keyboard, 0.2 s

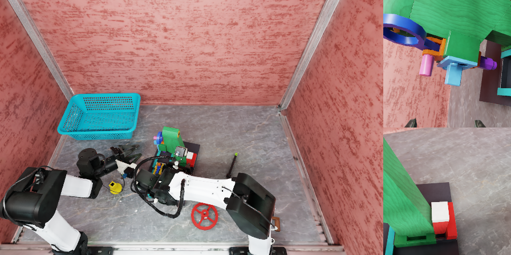R -25 728 410, 30 46 83, 94 -2 -33, 32. L -213 743 479, 79 11 60, 12 94 -32, 44. Camera 882, 1 78 63, 100 -1 0

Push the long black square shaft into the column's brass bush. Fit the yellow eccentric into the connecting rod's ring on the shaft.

R> d18 f12 s4 e1 L> a4 f1 s5 k3 q2 x1
